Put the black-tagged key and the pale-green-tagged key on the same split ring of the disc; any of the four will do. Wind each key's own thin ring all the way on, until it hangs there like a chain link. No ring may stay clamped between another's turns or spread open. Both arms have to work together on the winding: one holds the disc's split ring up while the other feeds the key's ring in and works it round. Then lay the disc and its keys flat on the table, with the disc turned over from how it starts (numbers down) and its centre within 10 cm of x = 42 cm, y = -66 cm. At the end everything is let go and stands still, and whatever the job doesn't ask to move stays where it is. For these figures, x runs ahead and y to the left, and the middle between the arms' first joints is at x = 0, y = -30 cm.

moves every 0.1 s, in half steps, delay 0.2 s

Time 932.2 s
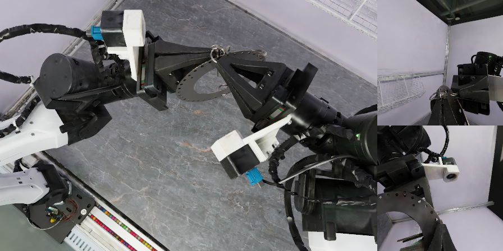C574 R511583293417489555518402507001 L509585297590456505501491400002

L496490498502510466499
L494490499501510464499
R495496496 L493488498500508463499
R495496496 L493488498499506471499
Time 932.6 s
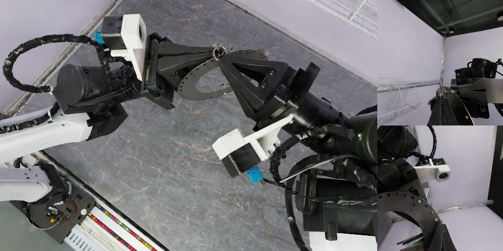C574 R512583293418489556518402506001 L510585297583444500495492400002

R498496497 L494488499499504481499
R498496497 L496488498499502488499
R498498497 L499490498501502492499
L500492500500502493499
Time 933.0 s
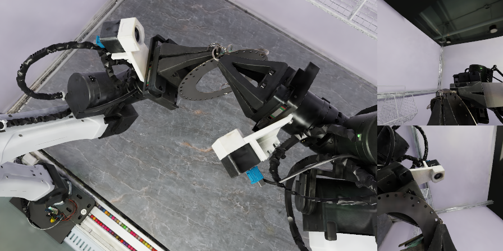C574 R512582293418489556518402506001 L509585297576435499492492401002

L502494499501500494499
L502494499501500494499
L502494499
L500492500
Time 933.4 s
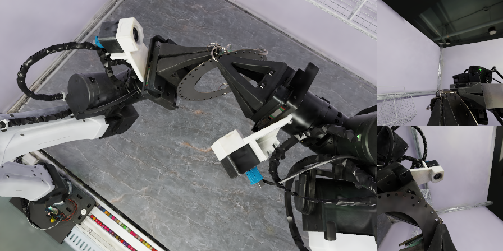C574 R512582293418488556518402506001 L509584297575434499491492401002

L500494500
L500496500
hold
hold
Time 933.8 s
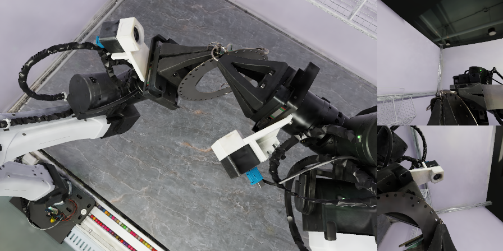C574 R512582293418488556518402505001 L509584297575434499491492401002

hold
L500498500500500500514
L500498500500500500507
hold
L501506502
L502508503
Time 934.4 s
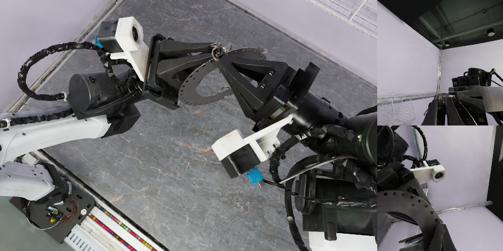C574 R512582293418488556518402505001 L509583297574433498491493401009

L502508503
L502508503
L500512503
L495514504
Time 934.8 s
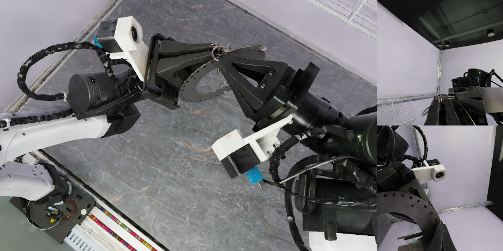C574 R512582293418488556518402505001 L509583297574432498491494401007

L492518503
L490520503
L487514499501502514500
L486508501503504528500
L487506502502504540500
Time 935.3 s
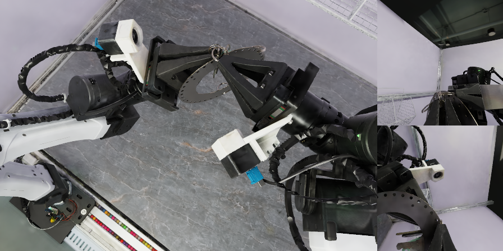C574 R512582293418489556518402506001 L509584296575433498491493401006

L494510502501506549500
L506522505499506556500
L514530512498506561500
L515528514498506561500
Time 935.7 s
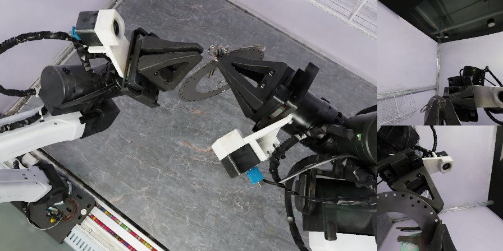C574 R512582293418489556518402506001 L504581295580441495491496401006

L510526510498506561500
L508526507498506561500
L506530505498506561500
L504532505498506561500
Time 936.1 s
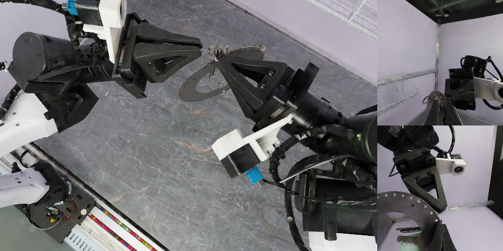C574 R512582293418489556518402506001 L504579296593464492490495401006

L501534504498506561500
L498536504498504561500
L499538506498504561500
L500548507494504564500
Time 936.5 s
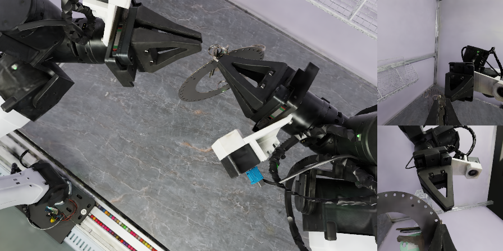C574 R512582293418489556518402506001 L504576296599487490489495401006

L499554508493504565500
L494558505492504550500
L490558500492504536500
L490556497492502523500
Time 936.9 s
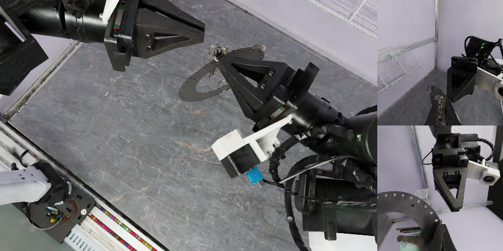C574 R512582293418488556518402506001 L505574298599510489489495401006

L493536500493502515500
L494522502497502510500
L495516504498500507500
L497508502
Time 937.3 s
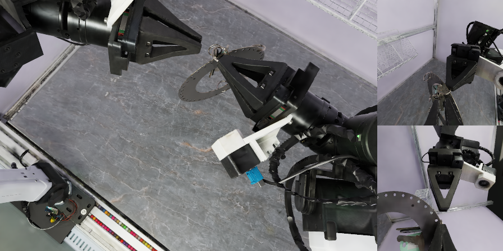C574 R512582293418488556518402506001 L504580297597521487489491401006

hold
hold
L500496500
L500496500
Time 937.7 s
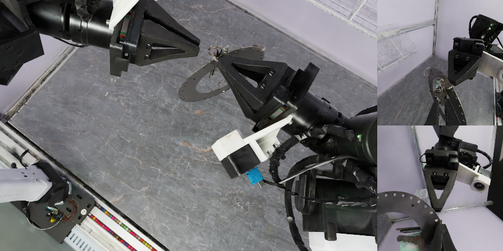C574 R512582293418488556518402506001 L503582297596523487489489401006

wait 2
L503498498500496503500
L506500498498492507500
L506502498497486510500
L508508497495482514500
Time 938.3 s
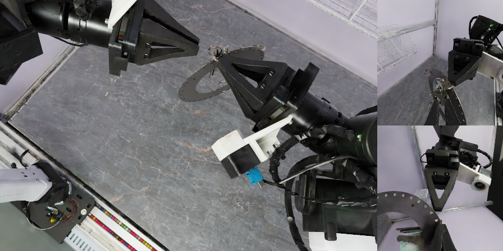C574 R512582293418488556518402506002 L503581297596523487490490401006

L509512499492480516500
L508514501490478517500
L506514505489478518500
L506518505489478518500
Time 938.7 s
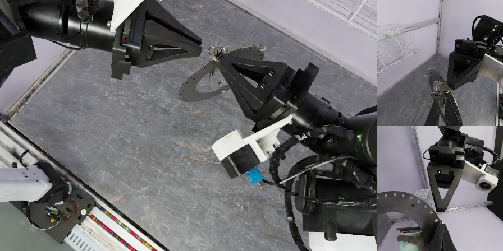C574 R512582293418488556518402506002 L504580296596527493496490401006

L504518505491482514500
L501518504493486510500
L501514504493490508500
L500508503495492504500
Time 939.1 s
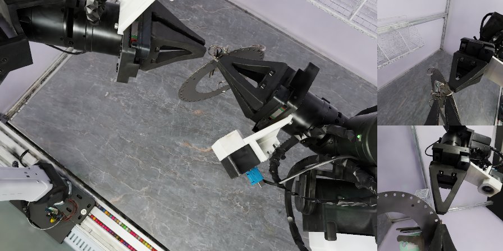C574 R512582293418488556518402506002 L505581296594533499504488401006

L502506499497494502500
L502504499
hold
hold
